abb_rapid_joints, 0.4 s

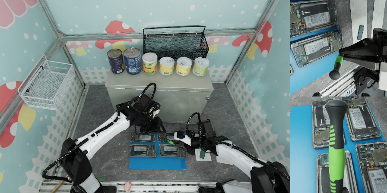R joints 17 75 32 -16 -48 -49, 223 -108 97, 12 81 -58, 99 -16 -3, 10. L joints -42 96 87 -55 28 -36, 249 -14 205, -2 -62 -79, -18 -77 61, 39. Camera -91 35 908, 62 3 -78, 2 -100 -3
T_ROB_R: MoveAbsJ [17.2,74.8,32.5,-16.3,-48.4,-49.0], vmax, fine, tool0;
T_ROB_R: g_MoveTo 9.8;
T_ROB_L: MoveAbsJ [-42.0,95.5,86.5,-54.7,28.2,-35.8], vmax, fine, tool0;
T_ROB_L: g_MoveTo 39.1;

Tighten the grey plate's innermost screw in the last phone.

T_ROB_R: MoveAbsJ [14.3,75.3,32.7,-13.3,-54.6,-50.5], vmax, fine, tool0;
T_ROB_R: g_MoveTo 0.0;
T_ROB_L: MoveAbsJ [-41.6,97.5,88.0,-56.1,32.4,-38.6], vmax, fine, tool0;
T_ROB_L: g_MoveTo 40.0;
